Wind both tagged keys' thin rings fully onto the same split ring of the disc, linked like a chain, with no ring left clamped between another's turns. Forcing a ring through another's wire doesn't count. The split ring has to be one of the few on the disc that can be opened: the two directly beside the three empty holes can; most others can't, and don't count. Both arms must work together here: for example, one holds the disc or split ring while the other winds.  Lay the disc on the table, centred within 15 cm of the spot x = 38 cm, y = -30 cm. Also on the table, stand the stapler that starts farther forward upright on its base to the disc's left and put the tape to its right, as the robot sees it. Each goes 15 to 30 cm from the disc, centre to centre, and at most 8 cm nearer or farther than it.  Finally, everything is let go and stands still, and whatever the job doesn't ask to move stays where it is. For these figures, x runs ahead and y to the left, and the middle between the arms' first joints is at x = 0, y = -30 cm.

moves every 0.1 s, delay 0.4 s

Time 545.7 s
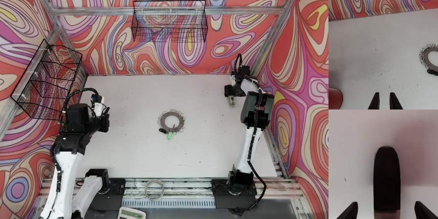C556 R600729432501591541600498501070 L432674361517560578598498480012

R500527497496500500500 L498487504504500500500
R501526497496500500500 L501489503504501500500
R501525497496500501500 L501490503504501500500
R500525496496500501500 L501489504505501500500
R500525496495500501500 L501489504505501500500
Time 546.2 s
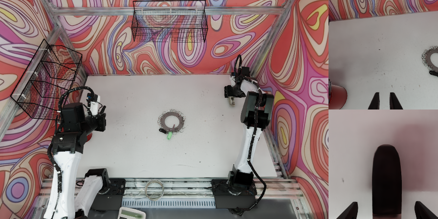C556 R600730432501591542600498502070 L429671360515560578599498483012

R500522496496500501500 L501489504505501500500
R501513497 L500490504504501500500
R500500500 L500500500500500500500
L500500500500500500500
L500502499
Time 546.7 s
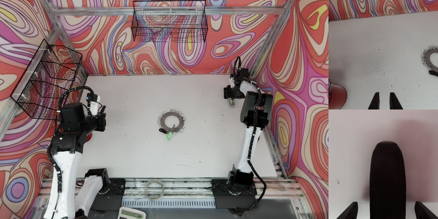C556 R600735432501592540600499502070 L430671360515560578598498482012

L500502499
R500500500500500500460 L500502499
R500499500500500500460 L500502499
R500499500500500500470 L500502500
R499499500500500500488 L500502499
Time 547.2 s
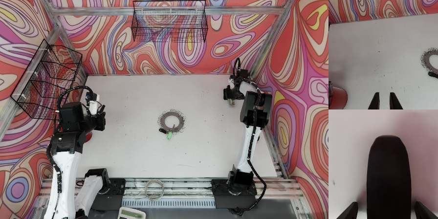C556 R600736432500592539600499502070 L430669360516559579598498482012

R499499500500500500489 L500502500
R499499500500500500489 L500502500
L500502500
L500502500
L500502500
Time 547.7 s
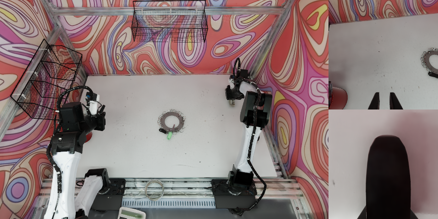C556 R600736432500592539600499502034 L430669361516559579598498482012

L500502500
L500502499
L500502500
L500502500
L500502500
hold
R501482500
R501465500
R497449499
R494435502503499500490
R483436500505496499490
R471439496506494499490
R463443494507493499490
R456453492508492499490
R456465490507492499490
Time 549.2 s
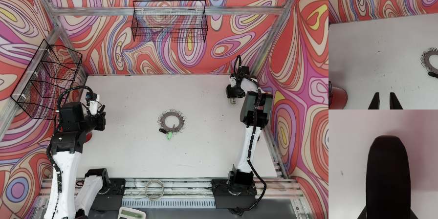C556 R599731430499594533600500502034 L430670361516559579598498482012

R458473489506492500490
R472474498508495500490
R472472500510496500490
R468469501512495500490
R461467499512494500490
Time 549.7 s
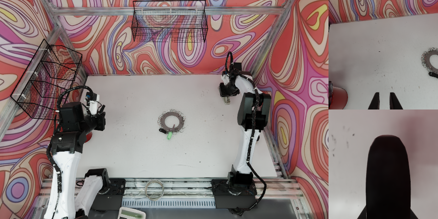C556 R584722424495595531599501512034 L429670361515559579598498482012

R467467503512495500490
R466468503512495501490
R467470502511495501490
R462472498510494501490
R470471501510496501490
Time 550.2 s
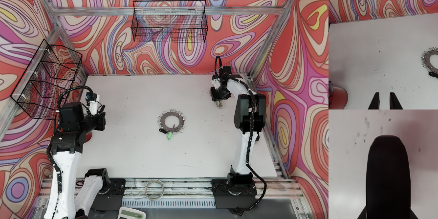C556 R571723419493595529598501521034 L429670361515559579598498482012

R466471500511495501490
R466471500511495501490
R461472498511494501490
R468472501510496502490
R466472501510495503490
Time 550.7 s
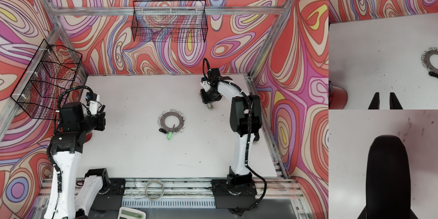C556 R557723415490595528595501530034 L429670361515559579598498482012

R466472500510496503490
R460473497510495503490
R467473499510496503490
R464472499510495503490
R464472499510495503490
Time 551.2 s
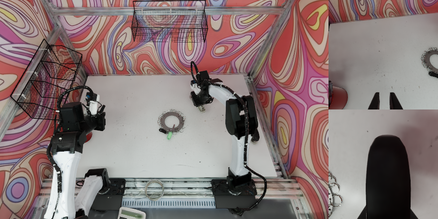C556 R544723411488595528592501539034 L429670361515559579598498482012

R459472498510494503490
R467472501510496504490
R464472501510495504490
R462473502510496505490
R456473501510495505490
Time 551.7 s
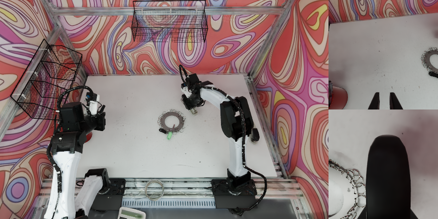C556 R531723406486595527589500546034 L429670361515559579598498482012

R462473505509496505490
R459475504509495505490
R460480503507495504490
R456486498506494503490
R465489498505496503490
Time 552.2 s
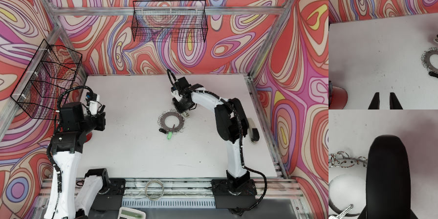C556 R518722400483595527584500554034 L429670361515559579598498482012

R463489496504495503490
R461487497504495503490
R454486497505494503490
R463485498505496503490
R463486494505495503490
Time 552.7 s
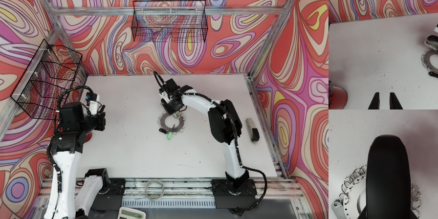C556 R503720397478594527579500562034 L429670361515559579598498482012

R463487495504495503490
R456487495504494503490
R464487497504496504490
R462487494504495503490
R462486492503495503490
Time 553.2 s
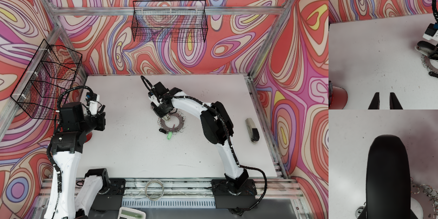C556 R490721393476594526573500568034 L429670361515559579598498482012

R454486493504494504490
R464486494504495504490
R464489492503495503490
R463492492503495503490
R456493492503494503490
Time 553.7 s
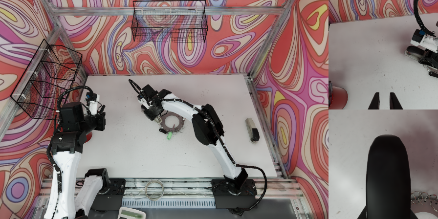C556 R476721390474593524567500574034 L429670361515559579598498482012

R467492492503495503490
R474500492502496503490
R482506494502497502490
R484503500503499503490
R487506504503499504490
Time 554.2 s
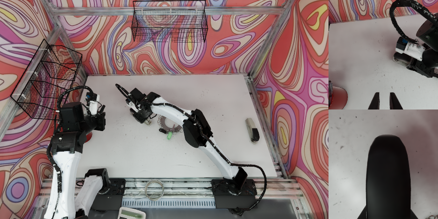C556 R462723386471593523560500580034 L429670361515559579598498482012

R487503505504500506490
R486501506505500507490
R487500505505500506490
R486495506505500507490
R487494505505500506490
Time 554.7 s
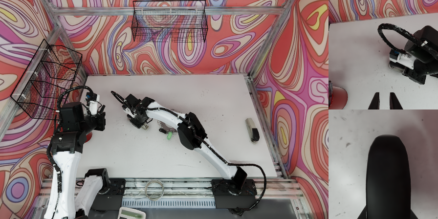C556 R459731383473594519558500581034 L429670361515559579598498482012

R489496504504500505490
R491497502503500504490
R492499501503500504490
R493502501503500503490
R495502499502500502490
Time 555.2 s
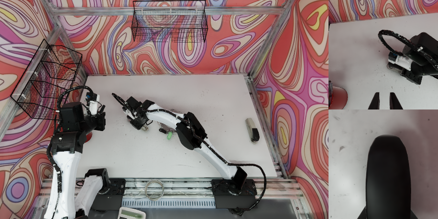C556 R457735384471593521558500581034 L429670361515559579598498482012

R496501499
R496501499
R496501499
R496501499
R496501499
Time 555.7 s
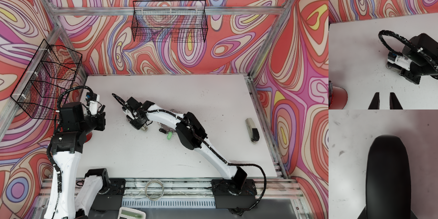C556 R456736384469593522558499581034 L429670361515559579598498482012

R496501499
R496501499
R497501499
R499501498
R500501498
R500501498
R500501498
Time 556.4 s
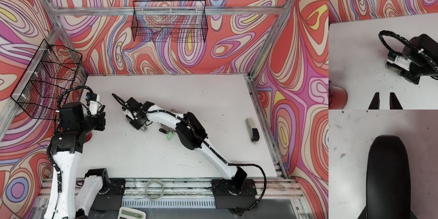C556 R456736385468592524558499581034 L429670361515559579598498482012

R500501498
R500501498
R500501498
R500501498
hold
R500501498
R500501498500499500527
R500501498500499500527
R501501498499499500519
R500500500500500500500
R500500500
hold
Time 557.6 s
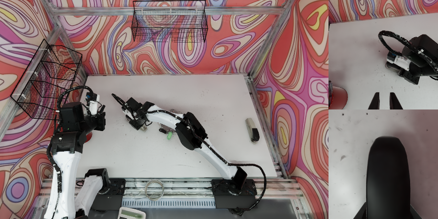C556 R455735385467591525559499581050 L429670361515559579598498482012

hold
R503500502
R503500504
R504500504
R505492504499501499500
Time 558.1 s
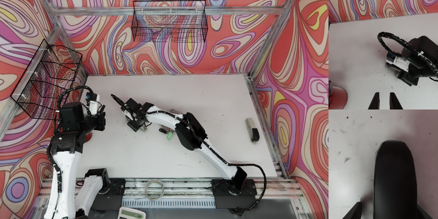C556 R454735384467591525558498581059 L429670361515559579598498482012

R506483503498500498500
R511469498
R514456494
R521449490
R522434488
R519431482502497503500
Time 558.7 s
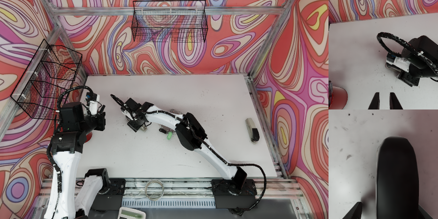C556 R454734384468592524558498582059 L429670361515559579598498482012

R518439474501495503500
R517456472500494501500
R515471464499491499500
R512478458499489498500
R513480454499488498500
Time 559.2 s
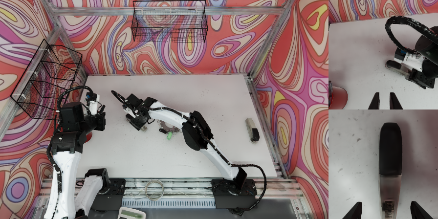C556 R462722379471593522558499582059 L429670361515559579598498482012

R511476454500488499500
R512474456500488500500
R512474457500488500500
R513476457500488500500
R514479456499488499500
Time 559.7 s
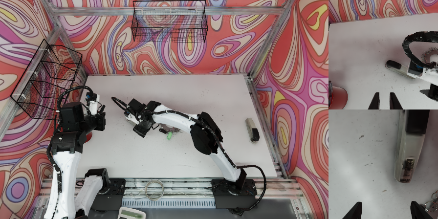C556 R468718364475596516550498587059 L429670361515559579598498482012

R514480456499488498500
R515481456499488498500
R516481455499488498500
R517482455499489498500
R517482456499489497500
